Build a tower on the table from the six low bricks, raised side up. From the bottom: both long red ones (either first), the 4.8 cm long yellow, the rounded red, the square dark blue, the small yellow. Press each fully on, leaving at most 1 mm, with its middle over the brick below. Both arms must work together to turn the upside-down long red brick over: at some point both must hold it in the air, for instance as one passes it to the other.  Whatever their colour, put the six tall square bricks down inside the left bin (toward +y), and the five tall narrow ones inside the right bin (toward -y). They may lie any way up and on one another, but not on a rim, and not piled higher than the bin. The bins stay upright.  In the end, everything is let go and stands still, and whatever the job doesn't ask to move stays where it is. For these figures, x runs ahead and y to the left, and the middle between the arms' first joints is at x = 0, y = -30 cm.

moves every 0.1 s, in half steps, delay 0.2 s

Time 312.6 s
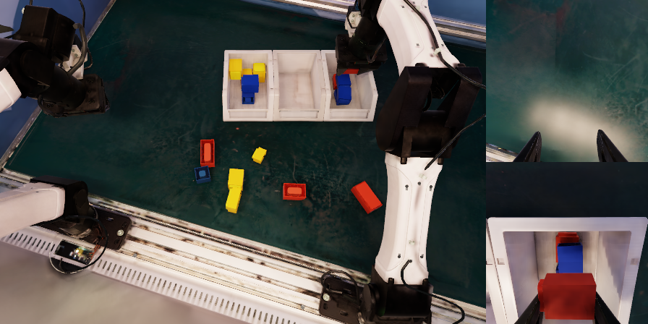C564 R558654385499598519600501499042 L421640350499593537600498508052

R498546499495500504490 L565518470504490500500
R499542497495500504490 L564518472504490500500
R498530499 L565520475506490501500
R498526499 L567520476506490501500
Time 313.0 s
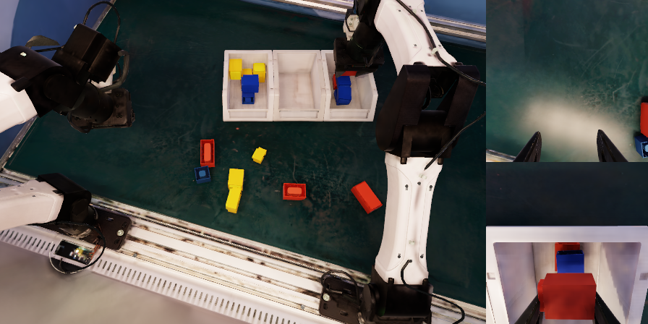C564 R558657386499598520600501499042 L434642344501593538600498503052

R498524499497500505514 L568520477509490500500
R499524497497500505511 L567516479509490500500
R499524497497500505510 L570512482510490499500
R499522497 L573506484511490497500
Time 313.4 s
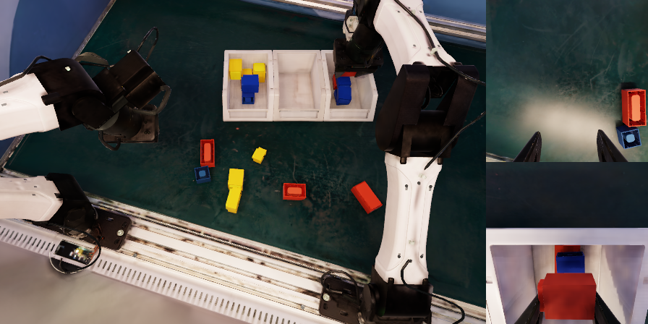C564 R558657386499598520600501499053 L447646338501592538600499500052

R498516499 L581500487512492495500
R500508500 L583498488515494495500
R498496499 L581500487514496496500
R500486500503500499500 L581500484514496496500
